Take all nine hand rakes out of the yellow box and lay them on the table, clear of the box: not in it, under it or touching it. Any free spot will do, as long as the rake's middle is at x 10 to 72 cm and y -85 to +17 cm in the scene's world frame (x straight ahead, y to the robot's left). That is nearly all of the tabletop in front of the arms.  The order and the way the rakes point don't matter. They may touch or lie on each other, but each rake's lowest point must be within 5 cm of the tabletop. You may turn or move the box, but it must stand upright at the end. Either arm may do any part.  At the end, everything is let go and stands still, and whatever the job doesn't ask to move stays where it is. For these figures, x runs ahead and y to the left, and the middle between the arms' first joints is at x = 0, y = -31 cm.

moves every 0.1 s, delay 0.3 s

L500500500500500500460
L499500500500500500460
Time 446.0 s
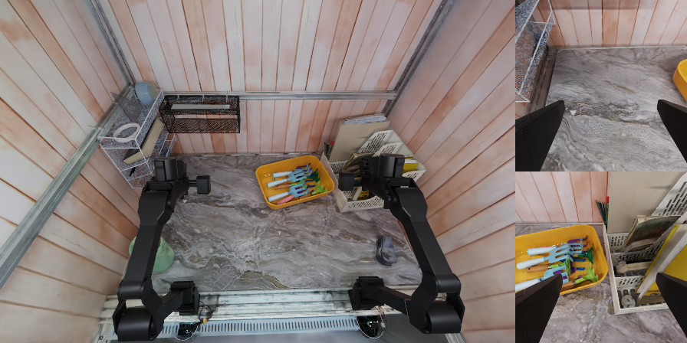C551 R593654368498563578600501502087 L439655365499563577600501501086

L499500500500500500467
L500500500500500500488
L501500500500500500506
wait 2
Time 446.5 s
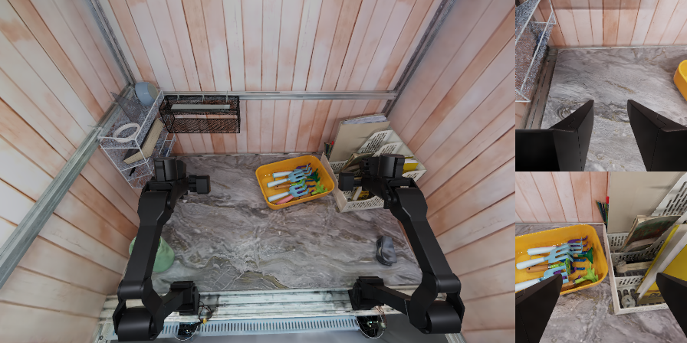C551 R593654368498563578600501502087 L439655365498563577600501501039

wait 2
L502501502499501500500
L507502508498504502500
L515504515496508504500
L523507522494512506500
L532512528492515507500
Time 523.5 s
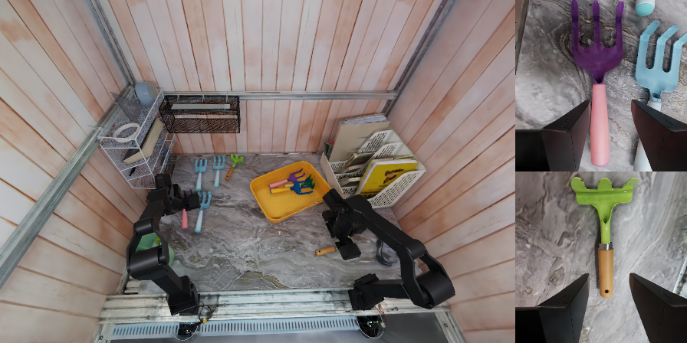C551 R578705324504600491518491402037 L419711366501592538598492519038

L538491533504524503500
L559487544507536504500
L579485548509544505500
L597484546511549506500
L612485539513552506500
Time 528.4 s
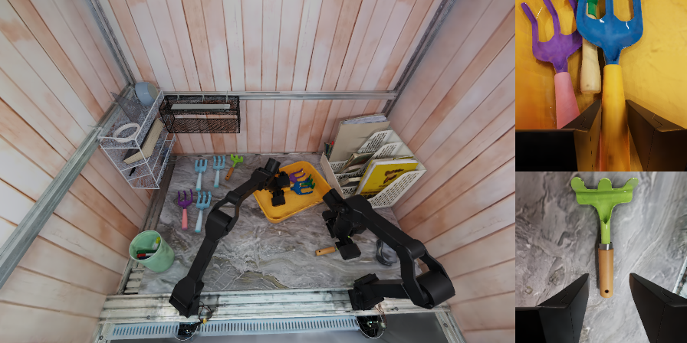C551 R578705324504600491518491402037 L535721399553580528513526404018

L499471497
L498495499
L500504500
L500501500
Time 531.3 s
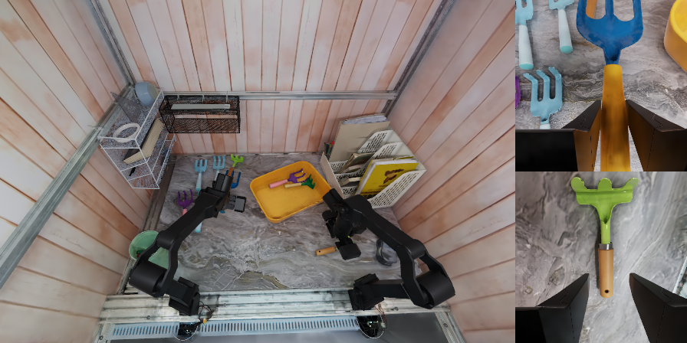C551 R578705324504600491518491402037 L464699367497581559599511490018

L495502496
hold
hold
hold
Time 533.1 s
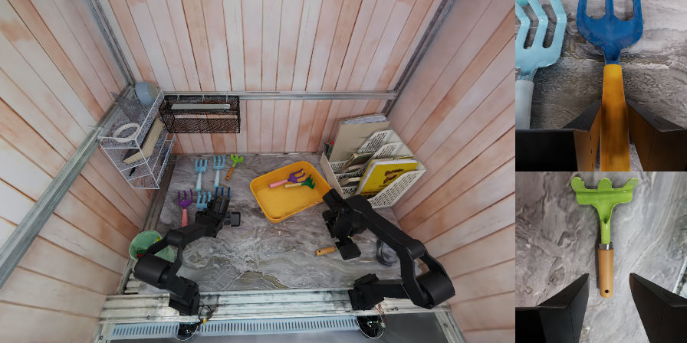C551 R578705324504600491518491402037 L458722363491580559600509502018

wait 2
L500500500500500500520
L500499500500500500520
L500493500500500500518
L501488499
L501486499
L501485500
L501485500
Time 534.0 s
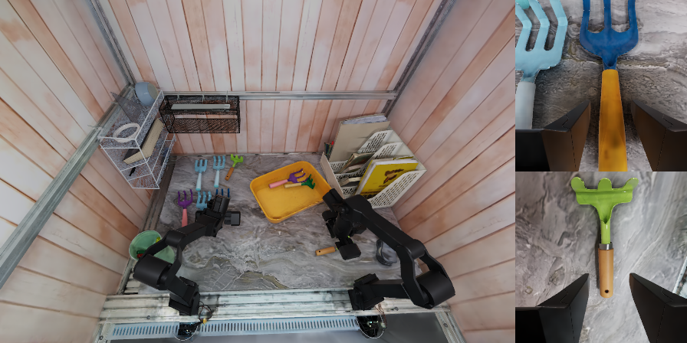C551 R578705324504600491518491402037 L458720363491580559600509502038

L501486499
L501487499
L502485500
L501485500
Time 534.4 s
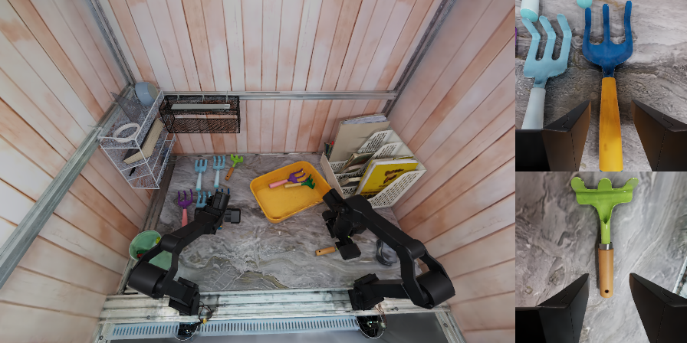C551 R578705324504600491518491402037 L459714363491580559600509502038

L502485500
L501486499
L501486499
L500493499
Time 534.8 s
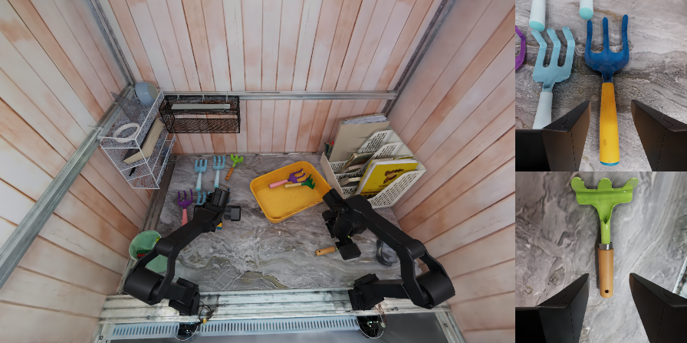C551 R578705324504600491518491402037 L460708363491580559600509502038

L500498500
hold
hold
R499499503
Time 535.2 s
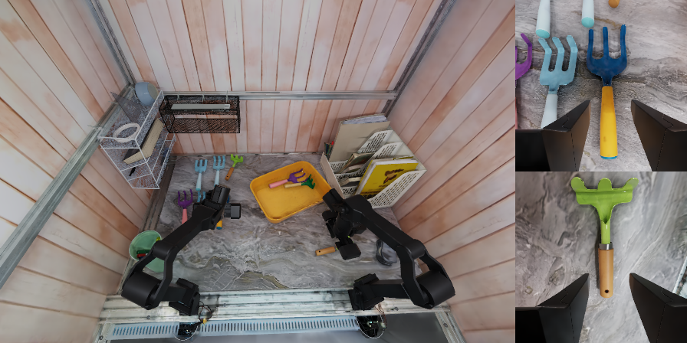C551 R578705324504600491518491402037 L460704363491580560600509502038

R496496510501501500500
R492492521503500501500
R489489532504500502500
R487488540505501502500
R484487548506501502500
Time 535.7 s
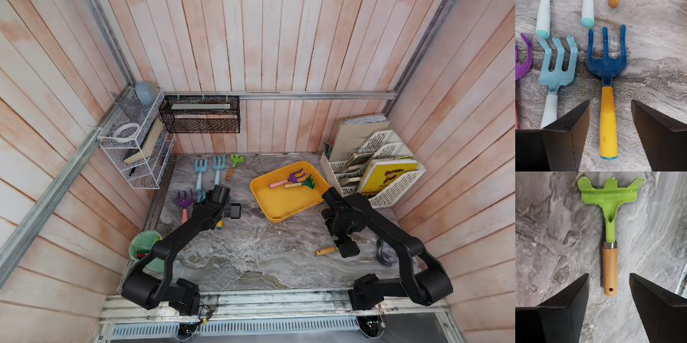C551 R576704328504600493518492402037 L460704363491580560600509502038

R483487553506500502500
R482488558507500503500
R482490561507500503500
R482493562508500503500
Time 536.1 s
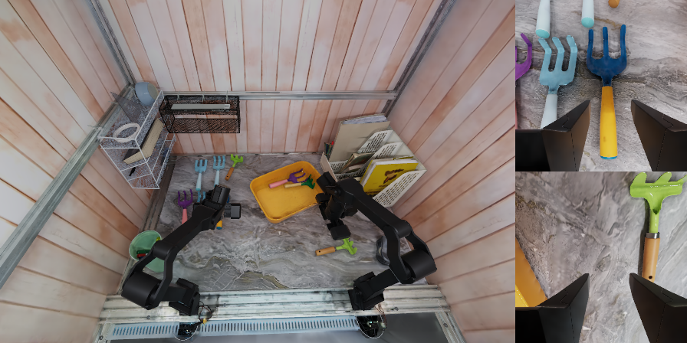C551 R570699346501600500517500401037 L460704363491580560600509502038

R483495561508501503500
R484498558507501503500
R486501555507500503500
R487504550507500503500
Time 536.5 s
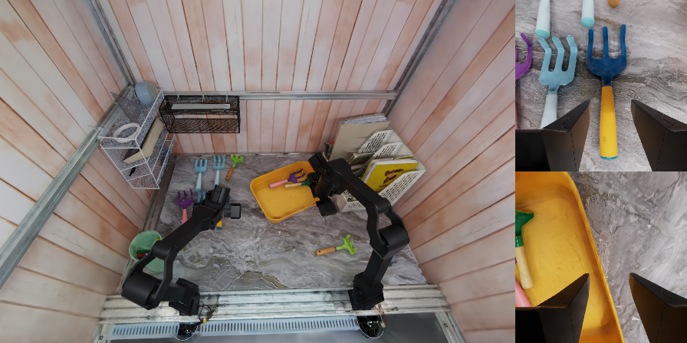C551 R563696371497599511517511402037 L460705363491580560600509502038

R489504544506500502500
R491505537505500502500
R494505530504500501500
R496505521503500501500
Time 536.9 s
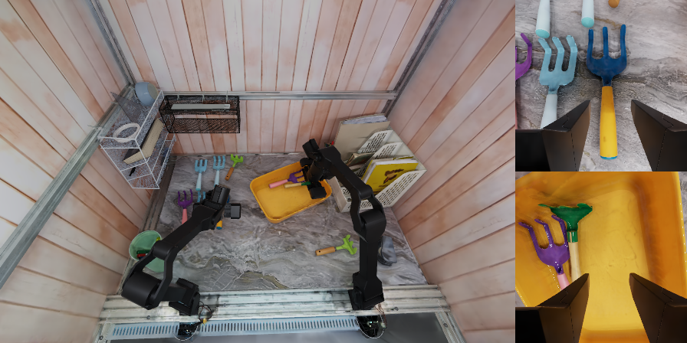C551 R558698391493598520515521403037 L460705363491580560600509502038

R497502513
R498501505
hold
hold
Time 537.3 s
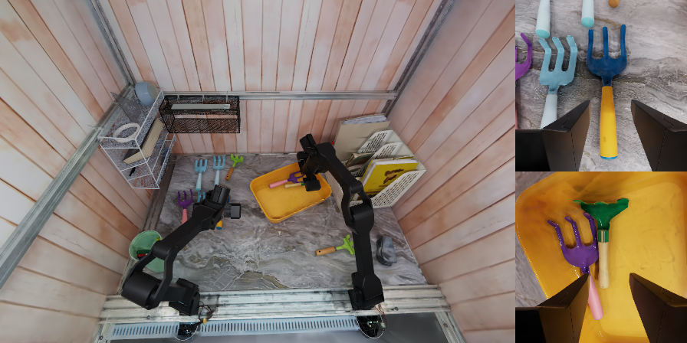C551 R556700400492597524515525404037 L460705363491580560600509502038

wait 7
R496513505
R488545513500499499500
R483569518501498499500
R487563513
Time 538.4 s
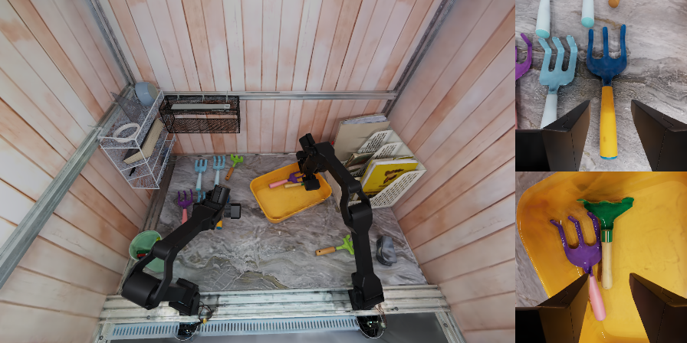C551 R555701401491597524515526404037 L460705363491580560600509502038

R494529506
R499504502
hold
hold
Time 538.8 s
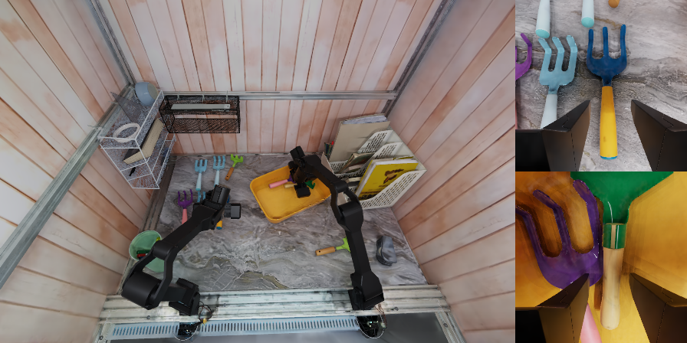C551 R550722406492596525518526405037 L460705363491580560600509502038

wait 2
R501501500499500500464
R500500500500500500463
R500501499500500500478
R501501500500500500487
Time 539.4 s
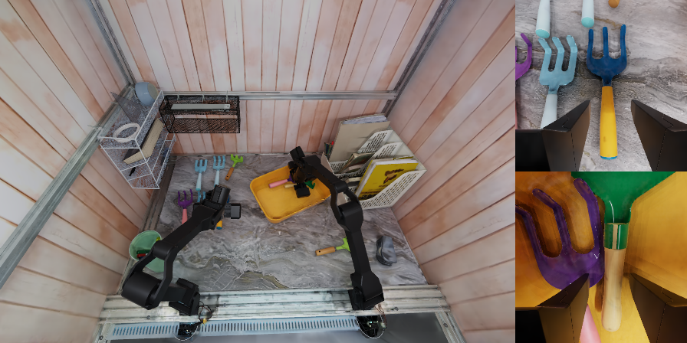C551 R550722406492596525518527405022 L460705363491580560600509502038

R500500500499500500487
R499500500500500500487
hold
hold
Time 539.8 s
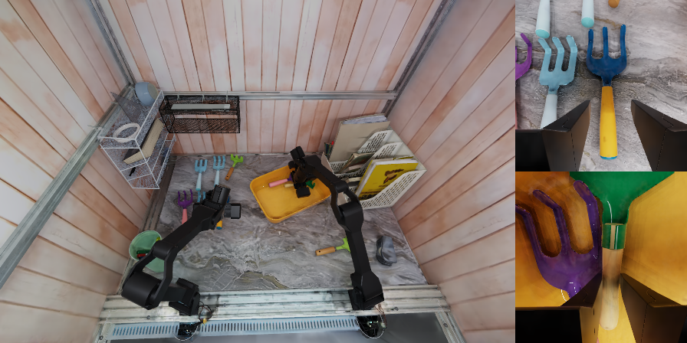C551 R550722406492597525517526405013 L460704363491580560600509502038

hold
hold
hold
hold
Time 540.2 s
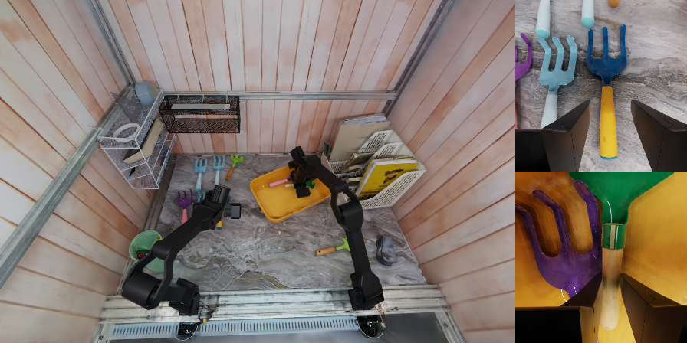C551 R550722406492596525517526405013 L460704363491580560600509502038

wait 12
R499486498
R499455492501500501490
R499429487503500501490
R499434487504500501490
R499467493503500501490
R500492498
hold
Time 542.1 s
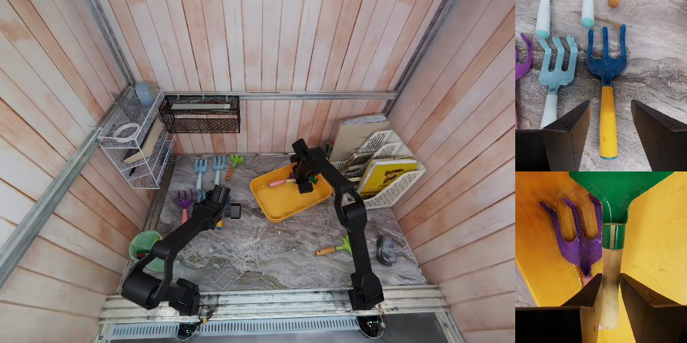C551 R550702402491596527517528406013 L460704363491580560600509502038

R499497501
R500497501
R500496501
R499498500
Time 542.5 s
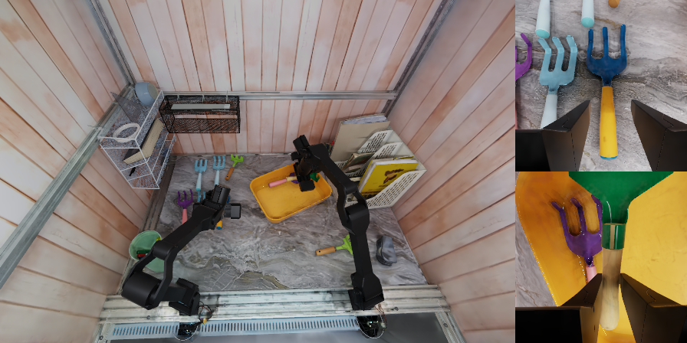C551 R550701401491596527517528406013 L460704363491580560600509502038

R499498501
hold
hold
hold
hold
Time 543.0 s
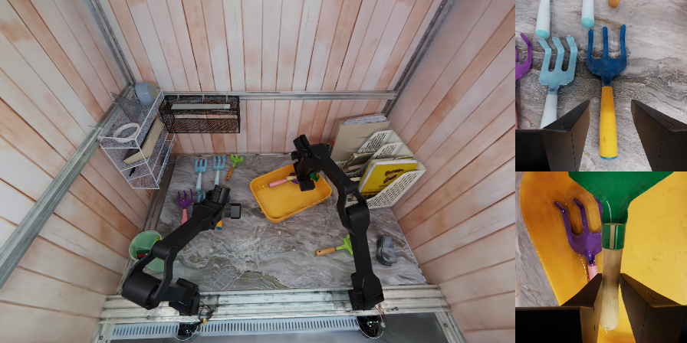C551 R550700402491596528517529406013 L460704363491580560600509502038

R499499497
R496498489499500500490
R492497479497500500490
R487495468496500500490
R486495457496500499490
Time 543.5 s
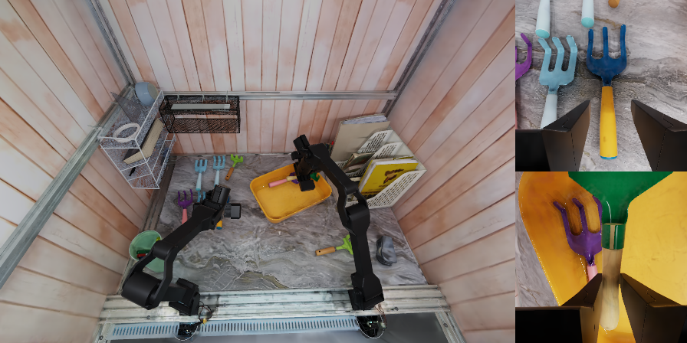C551 R549700400491596527517528406013 L460704363491580560600509502038

R486495449495500498490
R489497443495500498490
R493499438495500498490
R498501436495500498490
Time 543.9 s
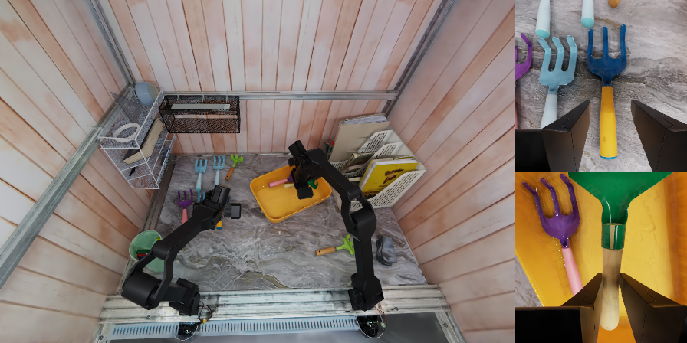C551 R544698384492597521517522404013 L460704363491580560600509502038

R502503436495500497490
R506506439495500497490
R509507444496500497490
R511509451496500497490
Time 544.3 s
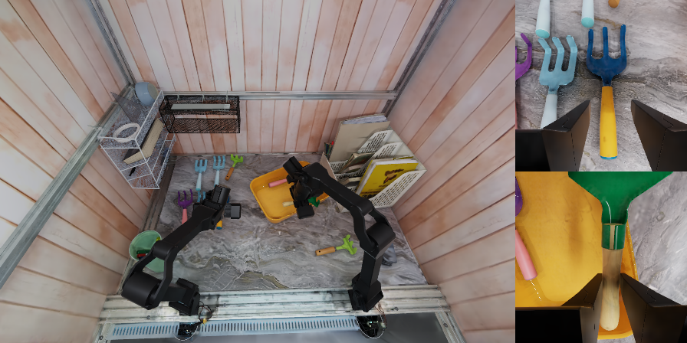C551 R543698358495599514518515403013 L460704363491580560600509502038

R511508460497500497490
R510506471
R507504483
R502502494
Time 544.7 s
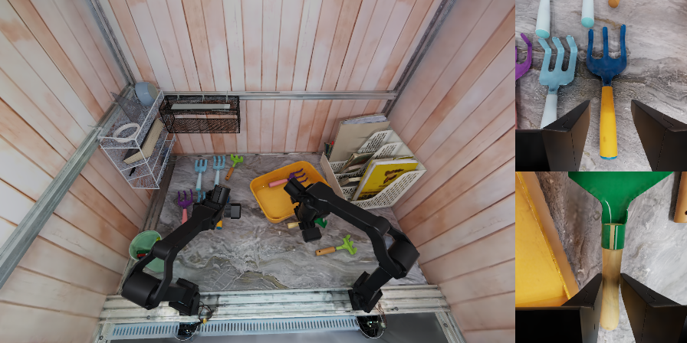C551 R547700338500600509519509402013 L460704363491580560600509502038

hold
hold
hold
hold
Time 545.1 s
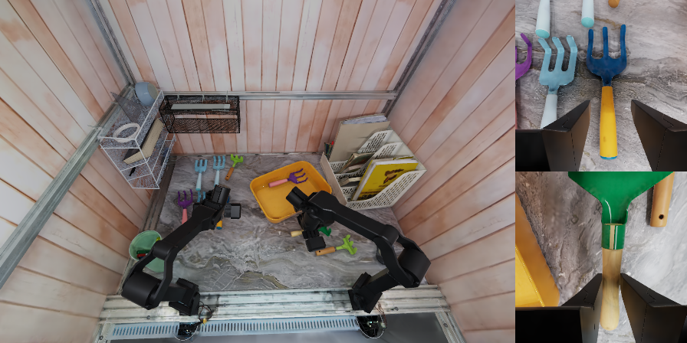C551 R548701334500600509519508402013 L460705363491580560600509502038

R500506501
R498522502
R498540502
R499550501
R501546499
R502532497
